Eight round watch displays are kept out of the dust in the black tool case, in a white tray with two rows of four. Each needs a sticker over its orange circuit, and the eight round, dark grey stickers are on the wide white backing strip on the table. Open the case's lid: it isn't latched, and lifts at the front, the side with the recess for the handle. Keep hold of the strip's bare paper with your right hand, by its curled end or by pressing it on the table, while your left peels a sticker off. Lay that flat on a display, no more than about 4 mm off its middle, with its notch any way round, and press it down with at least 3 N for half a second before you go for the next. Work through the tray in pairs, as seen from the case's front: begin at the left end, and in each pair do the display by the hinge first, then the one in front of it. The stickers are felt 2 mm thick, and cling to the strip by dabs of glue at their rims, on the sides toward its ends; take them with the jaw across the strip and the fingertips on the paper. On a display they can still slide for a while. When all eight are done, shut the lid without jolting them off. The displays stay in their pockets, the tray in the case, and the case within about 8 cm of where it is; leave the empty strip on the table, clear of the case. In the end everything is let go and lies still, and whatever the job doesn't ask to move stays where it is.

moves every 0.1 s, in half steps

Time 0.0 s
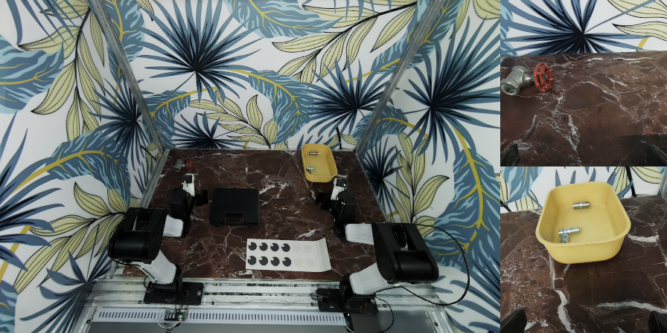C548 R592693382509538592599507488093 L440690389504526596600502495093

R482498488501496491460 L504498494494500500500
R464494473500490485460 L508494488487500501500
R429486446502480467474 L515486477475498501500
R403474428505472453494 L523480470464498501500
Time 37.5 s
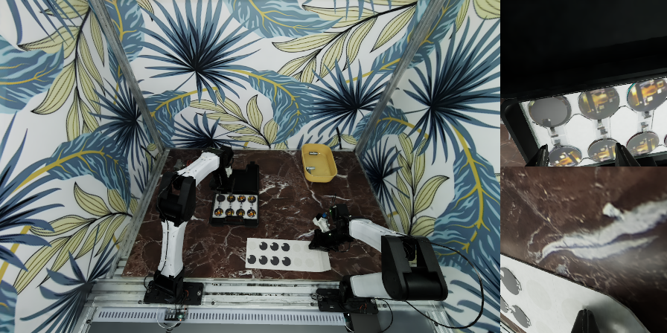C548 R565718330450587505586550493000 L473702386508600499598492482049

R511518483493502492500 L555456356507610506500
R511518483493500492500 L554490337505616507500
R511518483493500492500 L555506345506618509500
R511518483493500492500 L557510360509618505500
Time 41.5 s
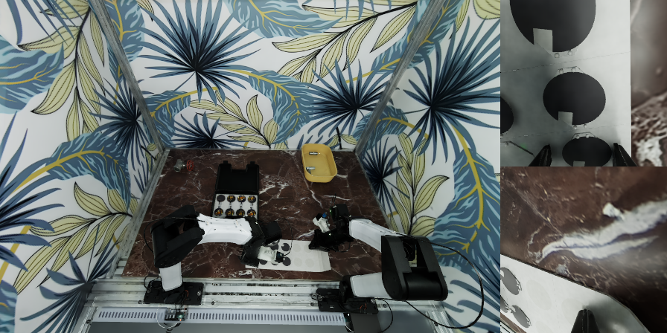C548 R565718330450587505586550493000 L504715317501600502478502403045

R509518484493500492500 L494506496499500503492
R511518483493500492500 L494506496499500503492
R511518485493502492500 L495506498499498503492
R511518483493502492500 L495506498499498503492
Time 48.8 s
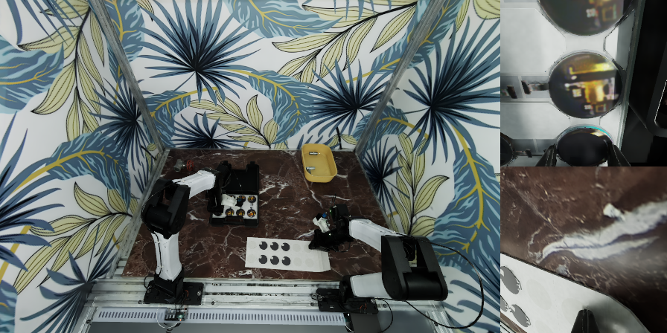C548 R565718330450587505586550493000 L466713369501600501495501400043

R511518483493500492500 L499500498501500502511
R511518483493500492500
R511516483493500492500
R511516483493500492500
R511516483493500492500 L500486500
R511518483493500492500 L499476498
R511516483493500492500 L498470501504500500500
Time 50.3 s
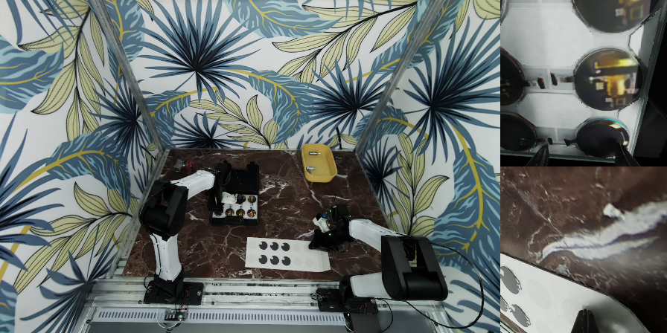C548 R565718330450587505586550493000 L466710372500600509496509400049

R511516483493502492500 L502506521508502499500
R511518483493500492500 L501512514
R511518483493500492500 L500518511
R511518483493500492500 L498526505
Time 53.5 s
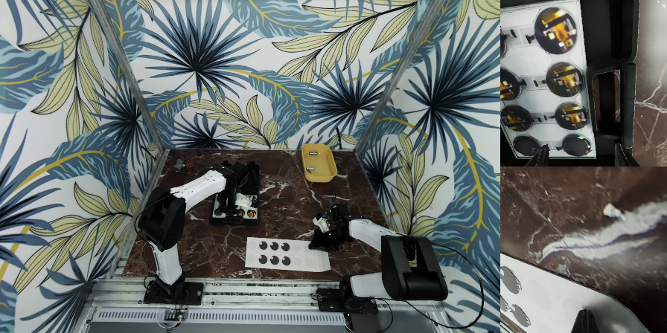C548 R565718330450586505586550493000 L486697359506600507483508402049

R511518483493500492500 L622494379486506486500
R511518483493500492500 L625490385488504485500
R511516483493500492500 L625494391489502483500
R511516483493500492500 L624506395489502483500
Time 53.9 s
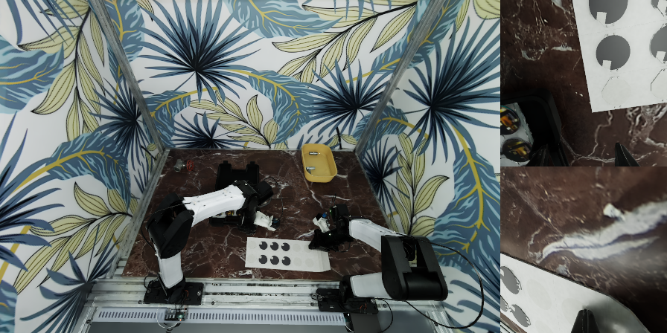C548 R565718330450586505586550493000 L505698339510600500475503403049

R511518483493500492500 L600542426492498486500
R511518483493500492500 L576574453496494489500
R511516483493500492500 L547574482498492490500
R511518483493500492500 L530560499499492492500
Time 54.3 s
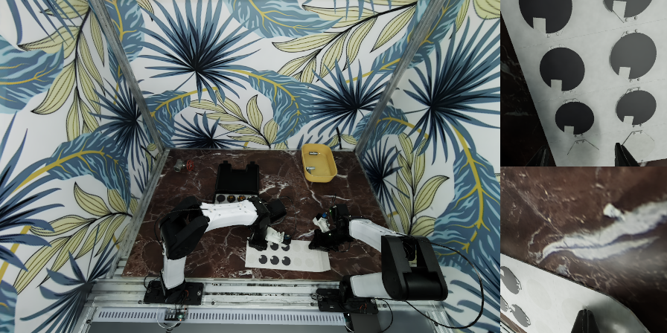C548 R565718330450586505586550493000 L513708329511599497474499403049

R511518483493500492500 L527534509502494489500
R511518483493500492500 L527524509502498489500
R511516483493500492500 L522520506501500491500
R511518483493500492500 L517520504500500494500
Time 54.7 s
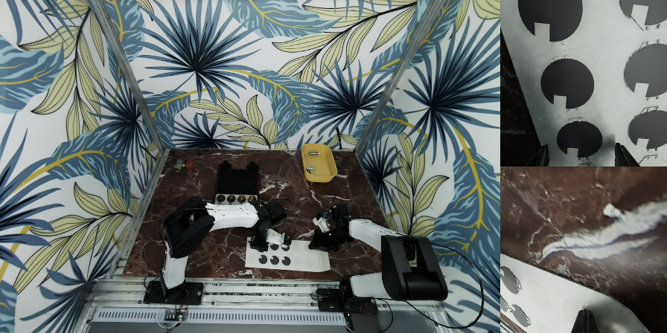C548 R565718330450586505586550493000 L515713330513599498476501403049

R511518483493500492500 L513518501
R511516483493500492500 L511516502
R511516483493500492500 L511510502
R511518483493500492500 L511506502
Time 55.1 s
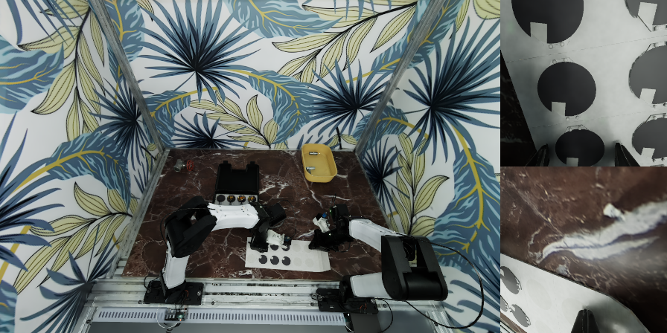C548 R565718330450586505586550493000 L515715330513599498477501403049

R509516484493500492500 L511506500
R509518484493500492500 L508506499
R511516483493500492500 L508506499
R511516483493502492500 L506506500
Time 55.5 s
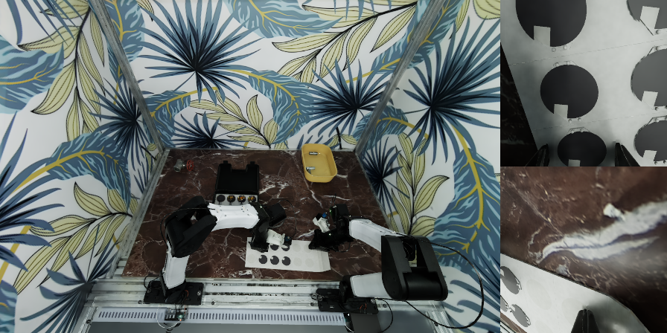C548 R565718330450586505586550493000 L516715330514599498477501403049

R511518483493500492500 L506506500
R511518483493500492500 L506506498
R511518483493500492500 L506506500
R511518483493500492500 L506504500
R511516483493500492500 L506504500
R511518483493500492500 L506504500
R511518483493500492500 L506504498
R511518483493500492500 L506506500
R511516483493500492500 L506506500
R511516483493500492500 L502496499
R511518483493500492500 L499486498
R511518483493500492500 L504486499
R511516483493500492500 L509486496
R511516483493500492500 L509490496
R509516484493500492500 L509494496
R509516484493500492500 L509498496
R511518483493500492500 L509502496
R511518483493502492500 L509504496
R511518483493502492500 L509508496
R511516483493500492500 L509508496
R511518483493500492500 L509508496
R511516483493500492500 L509508496
R511518483493500492500 L509508496
R511518483493500492500 L509508496
R511516483493500492500 L509508496
R511516483493500492500 L509508496
R511518483493500492500 L509508496
R511518483493500492500 L509508496
R511516483493500492500 L509508496
R511516483493500492500 L509508496
R511516483493500492500 L509508496
R511518483493500492500 L509508496
R511518483493500492500 L509508496499502498495
R511518483493500492500 L509508496499502498495
R511518483493500492500 L507508497499502498492
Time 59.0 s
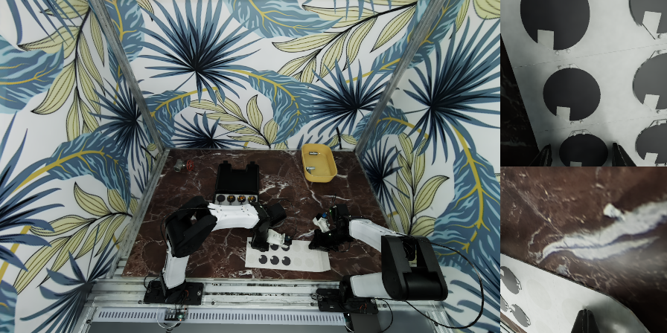C548 R565718330450586505586550493000 L516715330515599498477502403044

R509518484493500492500 L505508496497502499492
R511516483493500492500 L504508494498502501492
R511516483493500492500 L500508494498502501492
R511518483493500492500 L498508494499502503492
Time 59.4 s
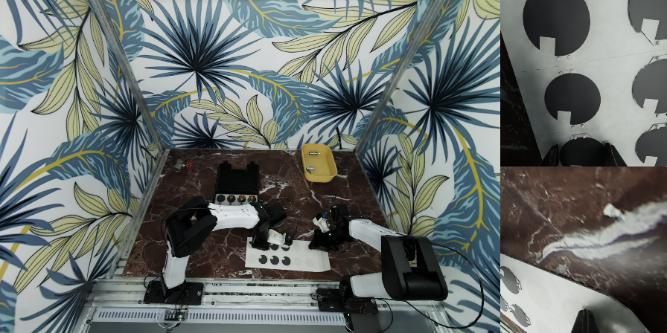C548 R565718330450586505586550494000 L517715330516599498477502403034

R511518483493500492500 L499508496499502503492
R511518483493500492500 L499508496499502503492
R511516483493500492500 L499508498499502503495
R511516483493500492500 L499508498501502502495
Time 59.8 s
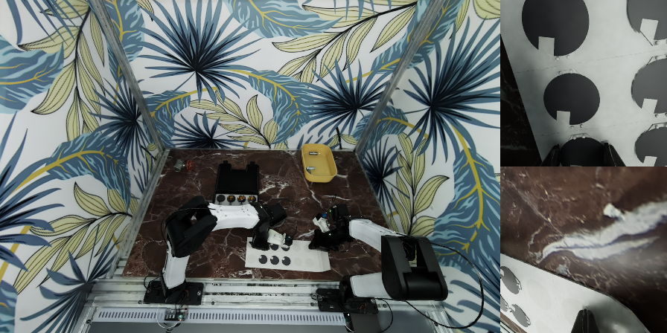C548 R565718330450586505586550494000 L517715330516599498477501403033

R511518483493500492500 L499506498493502503506
R511518483493500492500 L499504498485502506500
R509518484493500492500 L499502498473502508500
R509518484493500492500 L500500496462502508500
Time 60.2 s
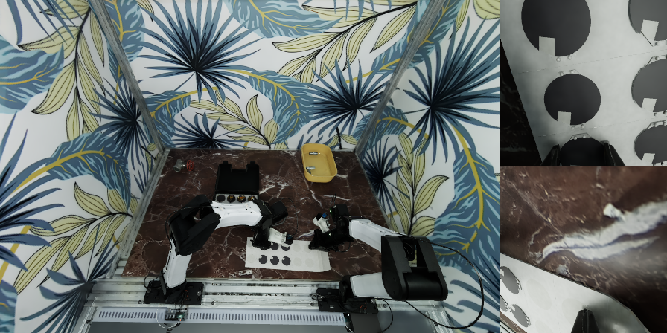C548 R565718330450586505586550494000 L517715330512599491478494403033

R511518483493500492500 L500500496460502507500
R511518483493502492500 L500500494464504506500
R511516483493500492500 L500478494475500503500
R511518483493500492500 L498456494488494503500
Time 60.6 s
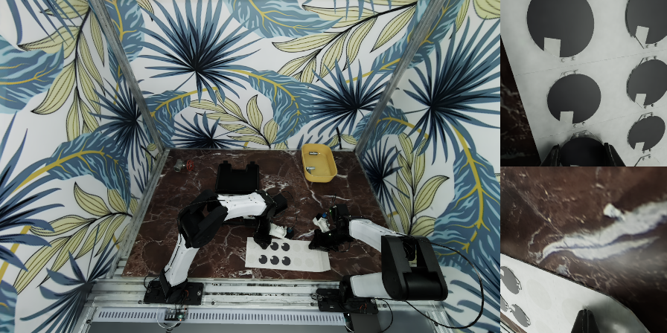C548 R565718330450586505586550494000 L517714331510596475480477405033

R511518483493500492500 L492406501497480503500
R511516483493500492500 L488358509504466505500
R511516483493500492500 L458358553509432507500
R511518483493500492500 L424376592516404509500
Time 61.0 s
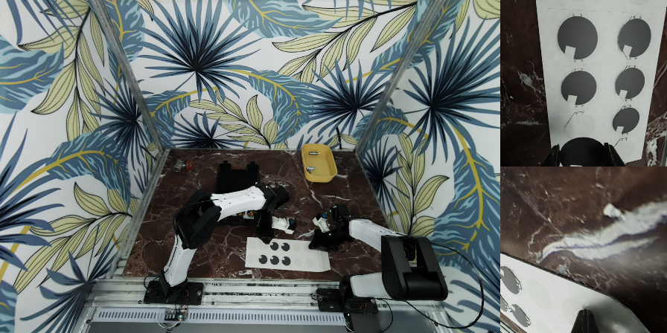C548 R565718330450586505586550494000 L518702334515596477498477403033

R511518483493500492500 L391422627517382515500
R511516483493500492500 L376460643517374521500
R511516483493500492500 L379482640517374521500
R511518483493500492500 L388484641521374520500
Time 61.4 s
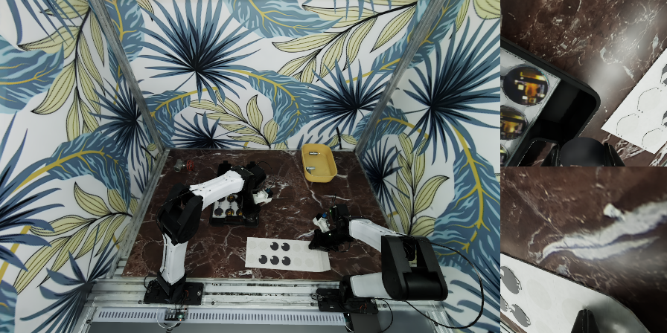C548 R565718330450586505586550494000 L501698356516598492557484420033

R511518483493500492500 L390480648524374518500
R511518483493500492500 L390480653527372520500
R511516483493500492500 L396494650527378520500
R511518483493500492500 L401508642525384520500
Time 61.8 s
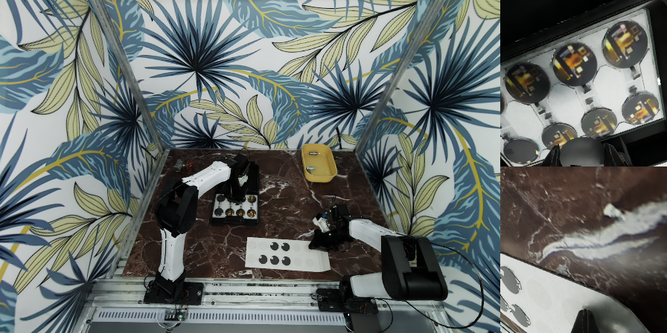C548 R565718330450586505586550494000 L486701378508599506594495467033

R511518483493500492500 L428522597521418515500
R511518483493500492500 L454528559517450511500
R509516484493500492500 L475508529514474508500
R509516484493500492500 L483494517511486506500
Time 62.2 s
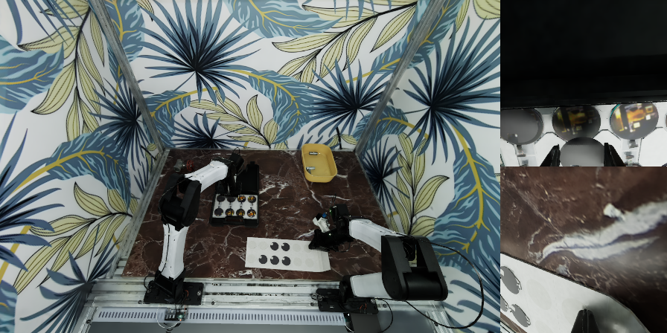C548 R565718330450586505586550494000 L480707386503599511600498492033

R511518483493500492500 L484486515509492507500
R511518483493502492500 L483482511508494510500
R511516483493500492500 L480482508506496510500
R511518483493500492500 L481482505506496510500
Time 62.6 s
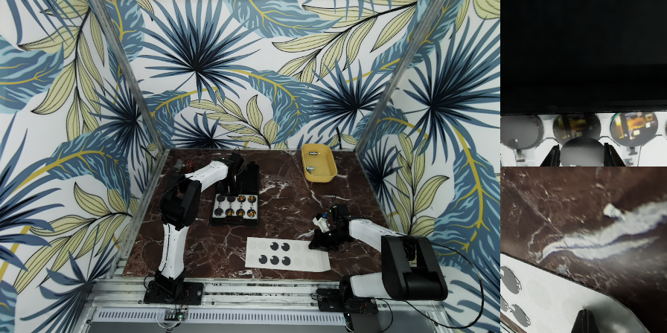C548 R565718330450586505586550494000 L480708387502599513600499494033

R511516483493500492500 L484482504506498509500
R511516483493500492500 L489484504504498505500
R511516483493500492500 L493484503
R511518483493500492500 L496484501
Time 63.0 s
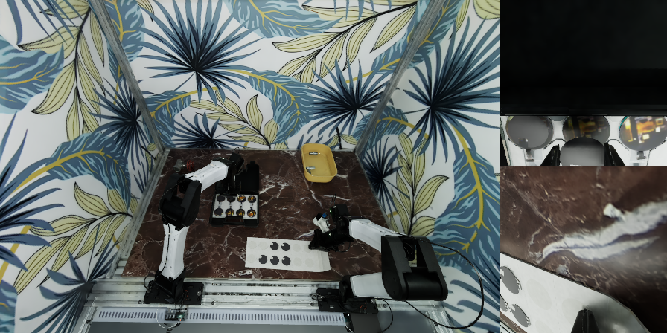C548 R565718330450586505586550494000 L478707388498599514600502495033

R511518483493500492500 L499484503
R511518483493500492500 L501484504
R511518483493500492500 L503484503
R511516483493500492500 L504486505
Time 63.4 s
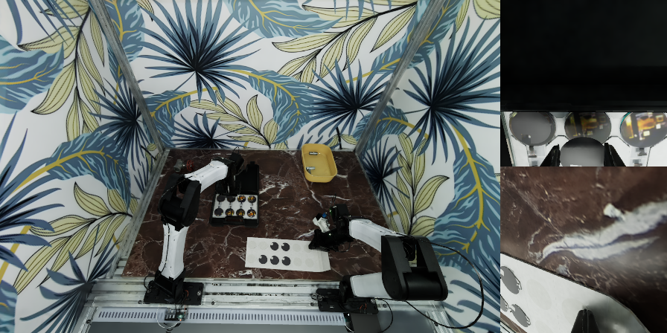C548 R565718330450586505586550494000 L478706387498599514600503495033

R511518483493500492500 L504490505
R511516483493500492500 L503496503
R511518483493500492500
R511518483493500492500
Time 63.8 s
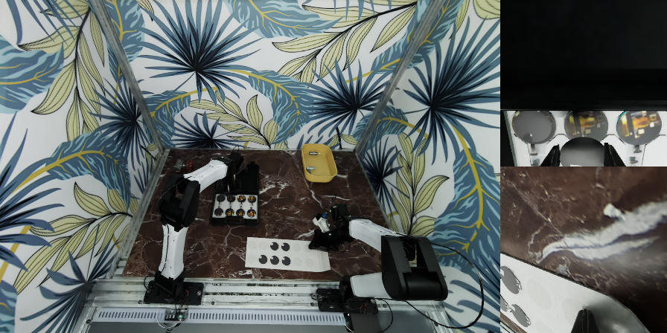C548 R565718330450586505586550494000 L478705388499599516600502495033

R509516484493500492500
R509516484493500492500
R511518483493500492500
R511518483493502492500
R511518483493500492500
R511516483493500492500
R511518483493500492500
R511518483493500492500 L501514502
R511516483493500492500 L501522504
R511516483493500492500 L502530506
R511518483493500492500 L501534502
R511518483493500492500 L500540500
R511516483493500492500 L499546496
